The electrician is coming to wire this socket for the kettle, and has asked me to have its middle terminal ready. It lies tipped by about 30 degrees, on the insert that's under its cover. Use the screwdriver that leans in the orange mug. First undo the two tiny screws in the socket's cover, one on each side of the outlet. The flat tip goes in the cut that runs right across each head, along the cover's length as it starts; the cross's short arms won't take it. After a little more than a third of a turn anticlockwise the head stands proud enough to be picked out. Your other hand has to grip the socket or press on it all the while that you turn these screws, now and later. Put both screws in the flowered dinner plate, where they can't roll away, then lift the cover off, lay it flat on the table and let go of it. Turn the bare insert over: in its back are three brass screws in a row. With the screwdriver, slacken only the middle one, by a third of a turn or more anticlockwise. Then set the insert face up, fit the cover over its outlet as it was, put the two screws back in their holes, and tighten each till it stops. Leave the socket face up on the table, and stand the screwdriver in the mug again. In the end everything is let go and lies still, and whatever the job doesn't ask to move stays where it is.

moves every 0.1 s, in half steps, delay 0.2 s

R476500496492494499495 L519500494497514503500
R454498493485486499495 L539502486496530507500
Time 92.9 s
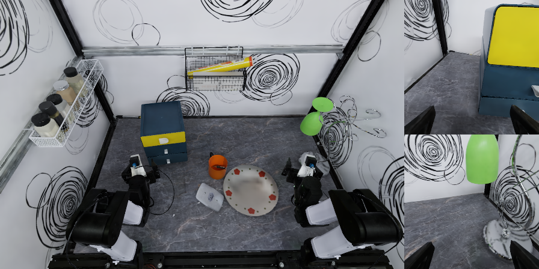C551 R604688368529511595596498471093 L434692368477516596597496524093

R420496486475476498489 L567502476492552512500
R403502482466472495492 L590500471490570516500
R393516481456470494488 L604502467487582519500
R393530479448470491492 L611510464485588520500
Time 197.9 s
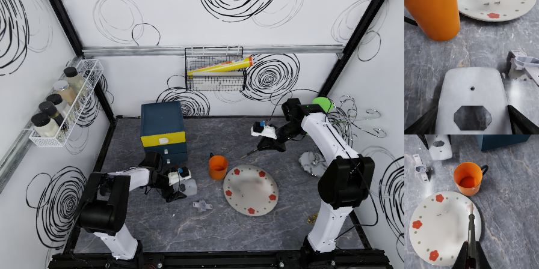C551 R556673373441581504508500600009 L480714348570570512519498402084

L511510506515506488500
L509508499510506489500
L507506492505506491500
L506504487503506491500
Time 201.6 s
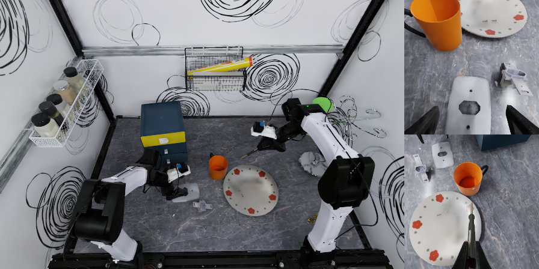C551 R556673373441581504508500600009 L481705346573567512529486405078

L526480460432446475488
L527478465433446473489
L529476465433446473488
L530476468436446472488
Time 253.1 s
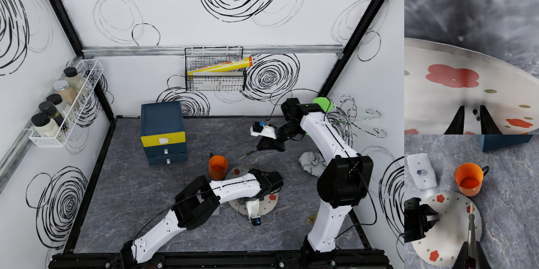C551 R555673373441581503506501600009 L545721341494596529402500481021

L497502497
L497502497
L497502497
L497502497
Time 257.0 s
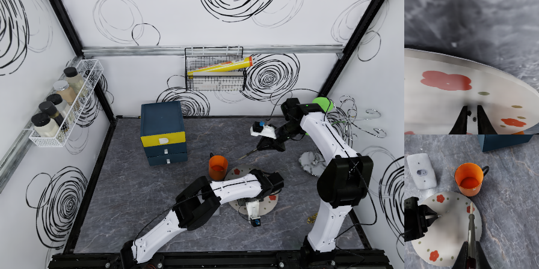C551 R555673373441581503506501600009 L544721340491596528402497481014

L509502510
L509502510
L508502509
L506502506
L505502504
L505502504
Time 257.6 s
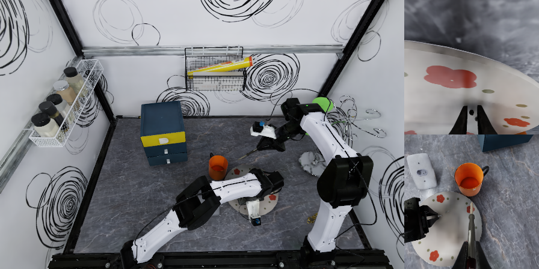C551 R555673373441581503506501600009 L545721341492596528402497481014

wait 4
L501502504
L499500508
L499502508
L499504508
L498504506
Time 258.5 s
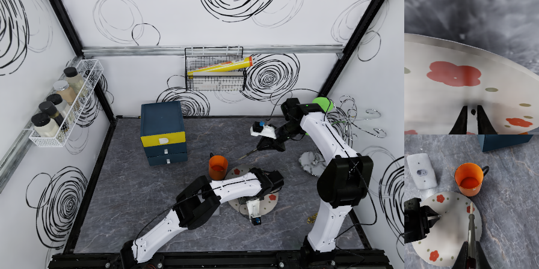C551 R555673373441581503506501600009 L545721342493596528402498481014

L497504503
L497504503
L497504503
L497504503
L497504501
L496504501
L496504501
L496504501
L496504501
L497504501
L497504501
L497504501
L496504501501498503495
L496504501499498502495
L496504501501498503495
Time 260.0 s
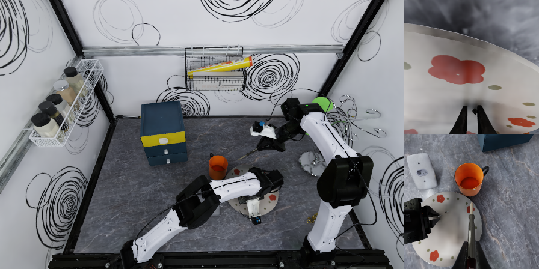C551 R555673373441581503506501600009 L546721342494596528402499481012

L494504500501498503495
L494504500499498502495
L494504498
L494504498
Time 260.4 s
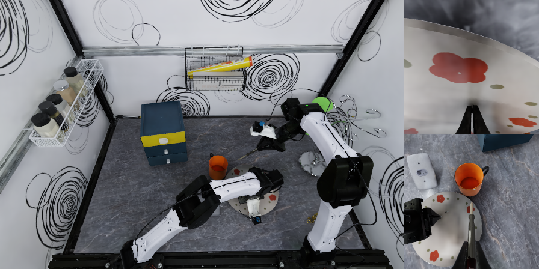C551 R555673373441581503506501600009 L545721343494596528402499481005

L494504498
L496504499499500502508
L496504499
L496504499
L494504498
L496504499
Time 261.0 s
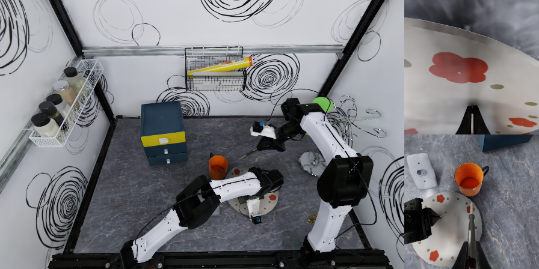C551 R555673373441581503506501600009 L545721343494596528402499481005

L496504499
L494504498
L494504498
L496504499
L496504499
L496504499
L494504498
L496504499
L494488498499498502500
L492474497498496499500
L476450490489476488500
L457426483481456475500
L444414477472438463500
L446402471469430454500
L471398473474428445500
L490402473476428439500
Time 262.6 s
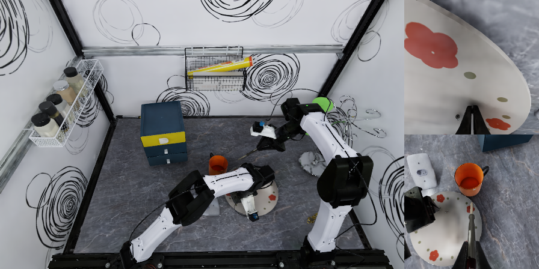C551 R555673373441581503506501600009 L535719341495599514410502456005

L499404477479426436500
L504406482479426436500
L505406485480424434500
L508404488482424435500
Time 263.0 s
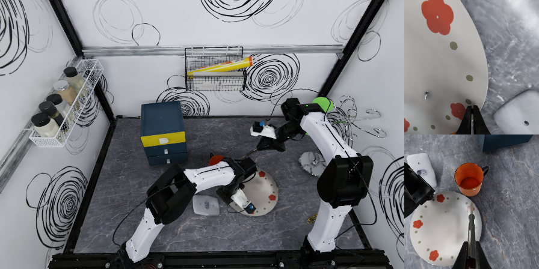C551 R555673373441581503506501600009 L527716337509600503430509429005

L504410489482424435500
L501416490482426433500
L497430489484428435500
L495440490486432436500
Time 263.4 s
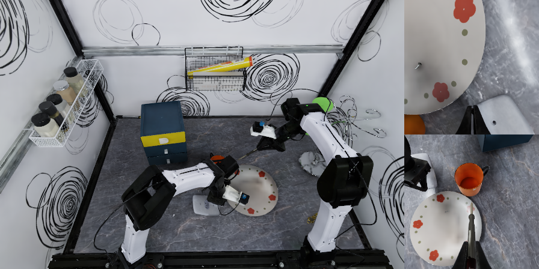C551 R555673373441581503506501600009 L520713333532595498471508405005

L508448501494450447500
L517454512502468456500
L527454520509484467500
L522458516511494474500
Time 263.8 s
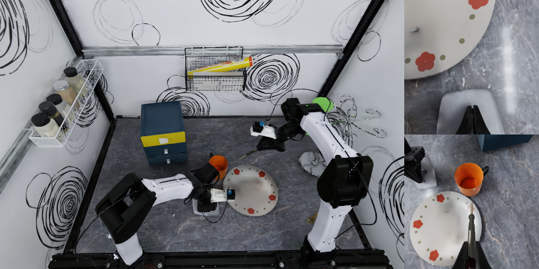C551 R555673373441581503506501600009 L513715329548588501501500400005

L516456514512496483500
L515454511511498487500
L514454509510498489500
L514454509512500489500
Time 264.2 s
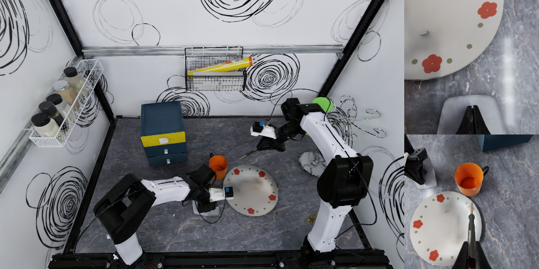C551 R555673373441581503506501600009 L515715330553585502504500400005

L514454509512500489500
L514454509512500489500
L513454511512500489500
L512462508510500491500
L508476507506500494500
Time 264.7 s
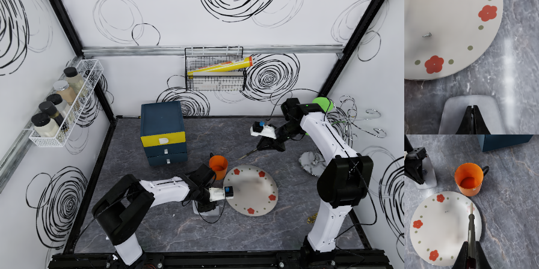C551 R555673373441581503506501600009 L515712330555584504505502400005

L505490504
L503498503
L503498503
L503498503
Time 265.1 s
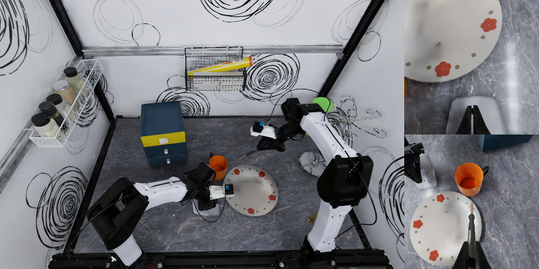C551 R555673373441581503506501600009 L516710331557582506505504400005

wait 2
L496504499
L492510497503502499500
L491512495
L488518492503506497500
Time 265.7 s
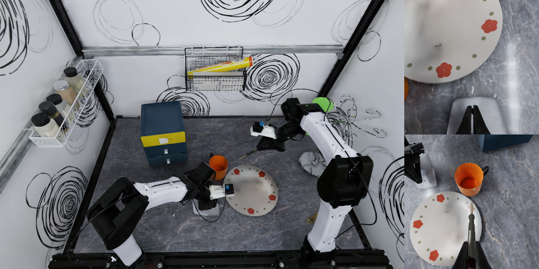C551 R555673373441581503506501600009 L516710332557582507505505400005

L489516494504508495500
L492510497504508495500
L495506496504508493500
L497506495504510493500
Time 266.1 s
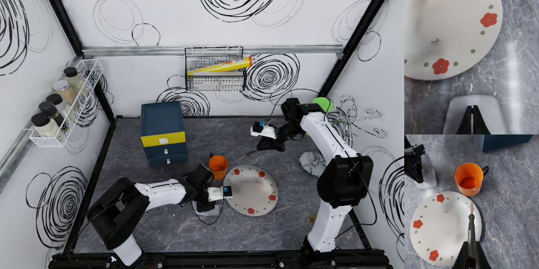C551 R555673373441581503506501600009 L514712331557582507505506400005

L496508492502510494500
L498504493501508496500
L500502494499506496500
L499504491499506497500
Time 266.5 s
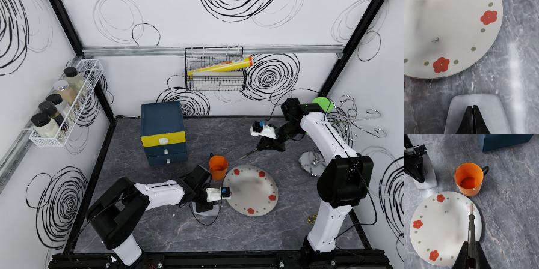C551 R555673373441581503506501600009 L514713331559580508503508400005

L497504491499506497500
L497506491498506499500
L497504491
L499502496
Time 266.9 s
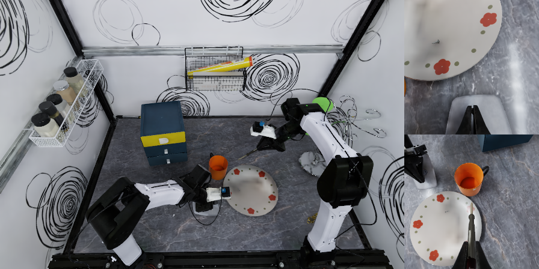C551 R555673373441581503506501600009 L514713331560580508502508400005

L499502496
L499502497
hold
L496502499
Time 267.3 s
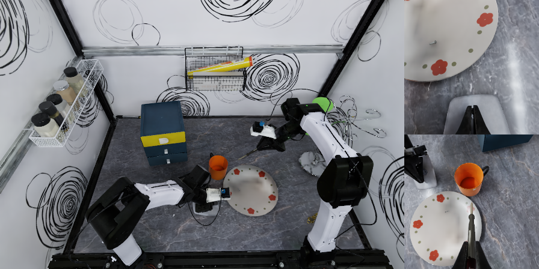C551 R555673373441581503506501600009 L514713331561579506500508400005

L496502499
L496502499
L499502497
hold
L496504499
L496504499
L494506500
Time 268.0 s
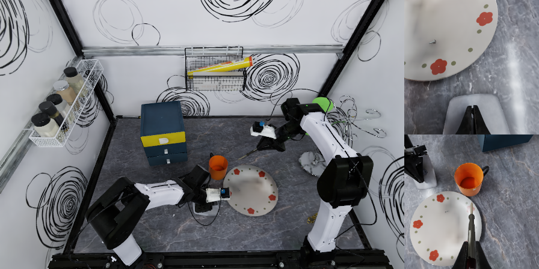C551 R555673373441581503506501600009 L514713330561579506500508400005

L496506501
L497506501
L499506502
L501504504
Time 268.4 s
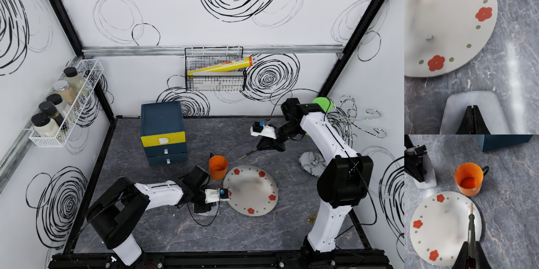C551 R555673373441581503506501600009 L512714330560580506500507400005

L501506504
L499508504
L499510504
L501508504
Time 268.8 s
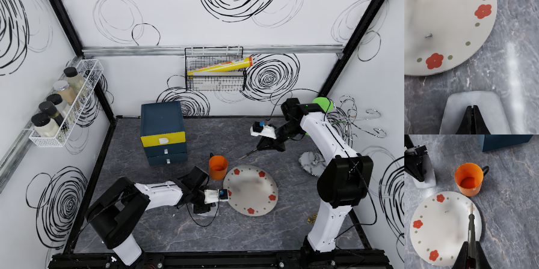C551 R555673373441581503506501600009 L512715330560580506500507400005

L503504505
L504504506
L504504506
L503504505
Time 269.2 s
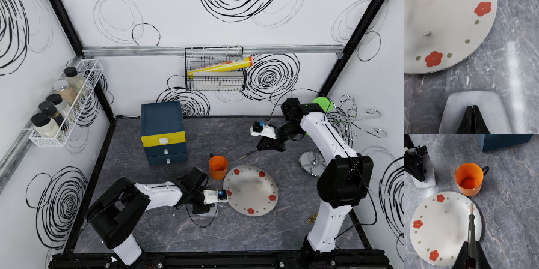C551 R555673373441581503506501600009 L511716330560580506500507400005

L501504503
hold
hold
hold
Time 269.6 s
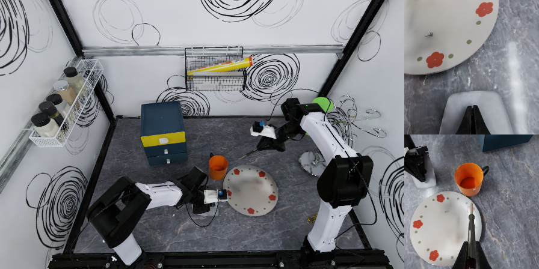C551 R555673373441581503506501600009 L512716330560579506500507400005

hold
L500500500500500500514
L500500500500500500511
L500500500500500500505
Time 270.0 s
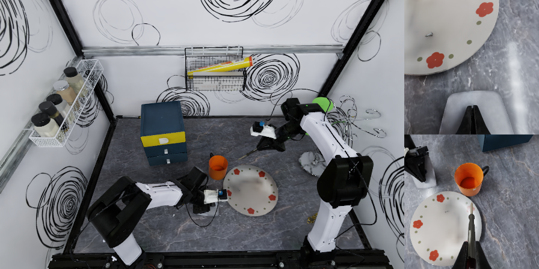C551 R555673373441581503506501600009 L512716330561579506500508400007

hold
hold
hold
hold
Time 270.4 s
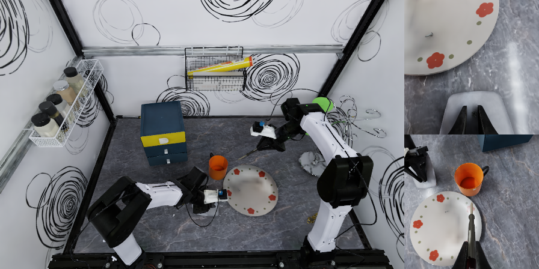C551 R555673373441581503506501600009 L512716330561579506500508400015

L504492499
L509484499
L518470502501504503500
L527458507504508506500
L540450518513526519500
L545454522521542532500
L540470524525552544500
L527488515528558554500
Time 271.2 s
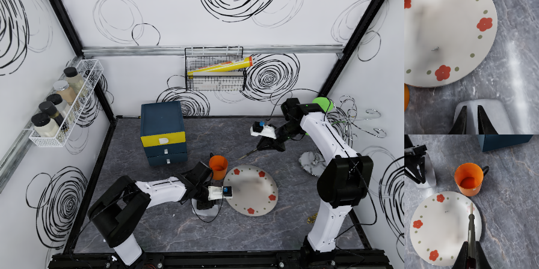C551 R555673373441581503506501600009 L517710333559580505493511401015

L514504509528560560500
L509510510528562562500
L506510513530562563500
L506510515530562563500
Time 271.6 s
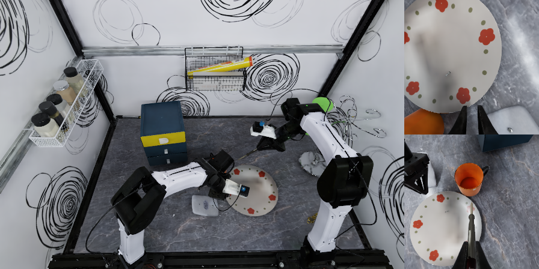C551 R555673373441581503506501600009 L528706338544590503462521410015

L505508516530562563500
L505508516530564563500
L506512519532564563500
L508516522532564563500
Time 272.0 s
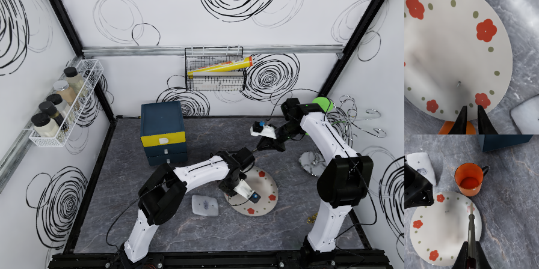C551 R555673373441581503506501600009 L536707343521597508428521433015

L509524524530560563500
L508530526528558560500
L490528516520540547500
L473522504511524535500
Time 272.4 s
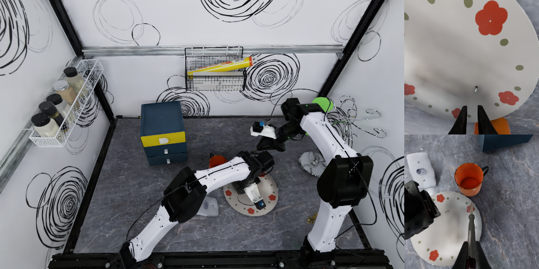C551 R555673373441581503506501600009 L544710347505598518410513458015

L466506499506510525500
L473498499505506516500
L478498497504502514500
L480500496502502513500
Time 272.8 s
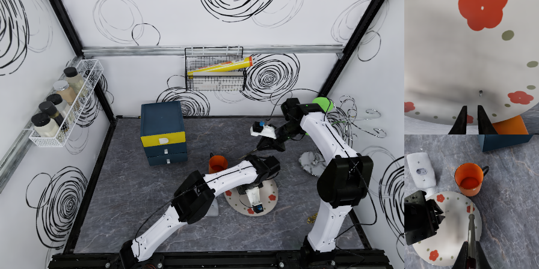C551 R555673373441581503506501600009 L544714349496597524405504470015

L480498496503500511500
L480498496503500511500
L485498495501500511500
L489498494501500509500
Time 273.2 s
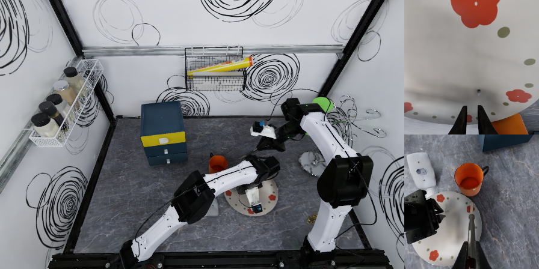C551 R555673373441581503506501600009 L543714349495597524404502471015

L495498496
hold
hold
L503500503
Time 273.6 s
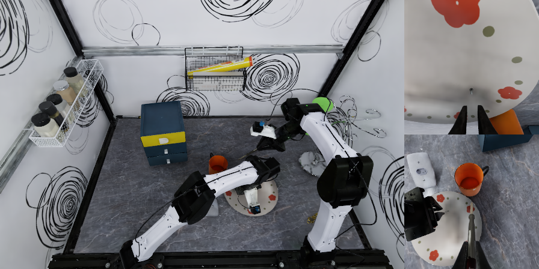C551 R555673373441581503506501600009 L541714348490596525404497472015

hold
hold
hold
L502514501
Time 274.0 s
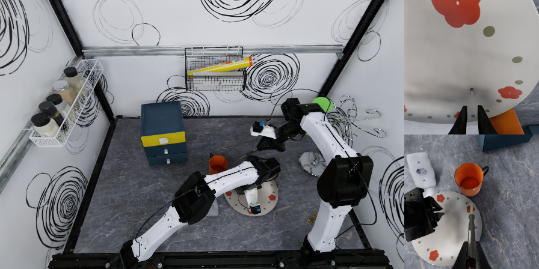C551 R555673373441581503506501600009 L541714348490596525404498472015

L502524501
L502526501
L500532500498500499500
L498532499
L500526500
L498526499
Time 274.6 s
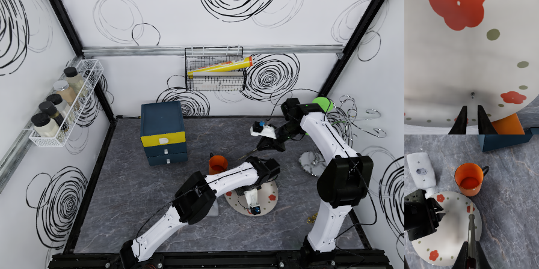C551 R555673373441581503506501600009 L542716348490596525404498472015

L500526500
L498528499
L500528500
L500522500
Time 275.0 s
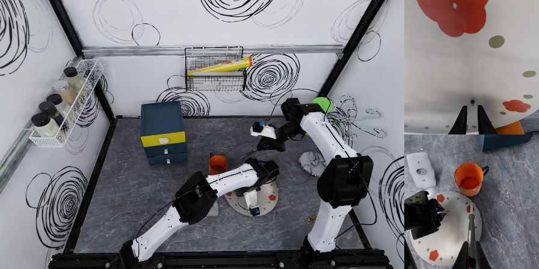C551 R555673373441581503506501600009 L542719348490596525404498472015

L500518500
L498514499
L496512499
L496512499
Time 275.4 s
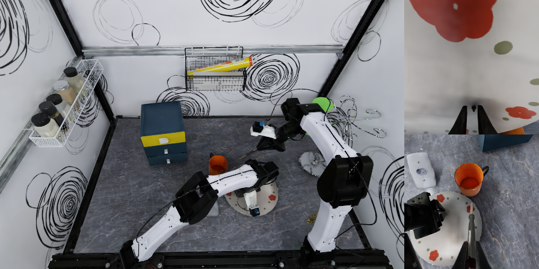C551 R555673373441581503506501600009 L542720348491596525404498472015

L496512499
L498508499
L500504500
L501504498
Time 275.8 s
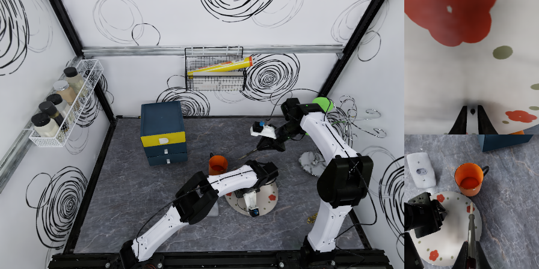C551 R555673373441581503506501600009 L542721348490596525404498472015

L501504498
L501504498
L500504500
hold
L500504500
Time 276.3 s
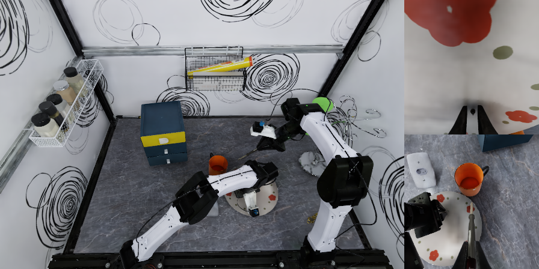C551 R555673373441581503506501600009 L542721348490596525404498472015

L501504498
L501504498
L500504500
L500504500500500500495
L500504500500502500495
L499504497500500500495
L497504497499500502495
L495504496499500502495
L495504496497500501495
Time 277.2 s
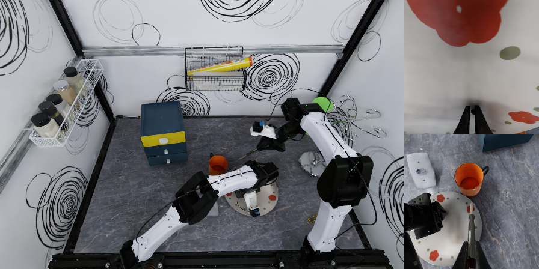C551 R555673373441581503506501600009 L542721348492596526404499472007

L495504496
L497504497
L497504497497500501508
L497504497
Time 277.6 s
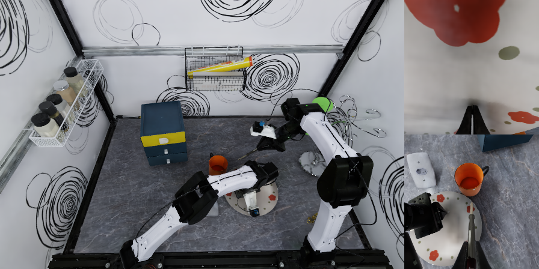C551 R555673373441581503506501600009 L542721348492596526404499472004

L497504497
L497504495
L497504495
L497504495
L497504497
L497504497
L497504497
L497504495
L497504495
L497502495
L497504497
L497504497
L495488496
L494474494
L470450484487480487500
L444426471479462474500
L430410464473444461500
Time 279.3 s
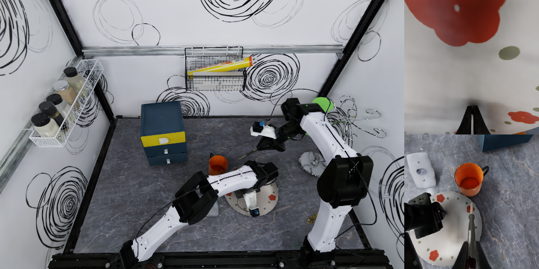C551 R555673373441581503506501600009 L542721348492596525404499471005

L444394477477434450500
L466392489481428443500
L482398492483428437500
L486402491483426437500
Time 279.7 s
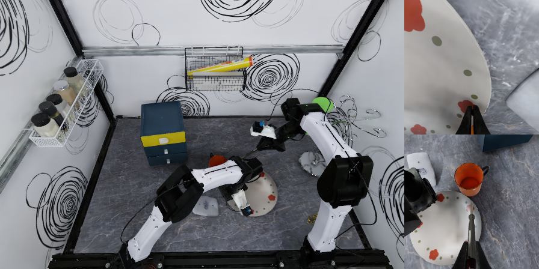C551 R555673373441581503506501600009 L525714340498600506417502445005

L487404494483426437500
L489402496485426438500
L489400496485426438500
L481410494485428438500
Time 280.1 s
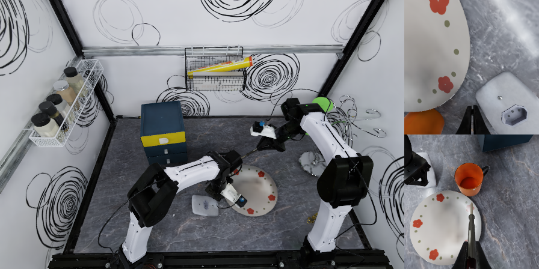C551 R555673373441581503506501600009 L517707335520598496444508417005

L475420492485428438500
L466442489484430440500
L463456490488434441500
L482468504497454453500
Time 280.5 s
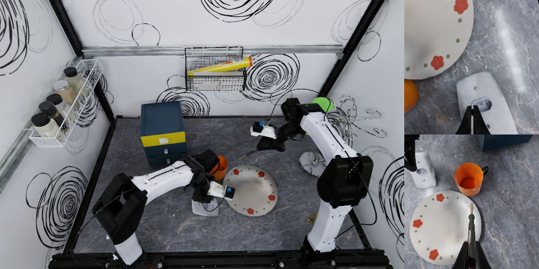C551 R555673373441581503506501600009 L507702330539592495475505403005

L501472522506472464500
L521468537513486473500
L521468539518492479500
L520464536516496482500
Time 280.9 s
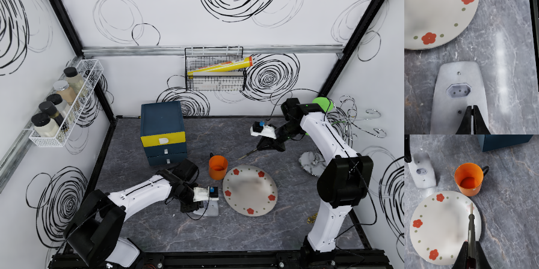C551 R555673373441581503506501600009 L499706325553585497500496400005

L518462534518496485500
L519460532517498487500
L518460529517498487500
L518460529515498488500
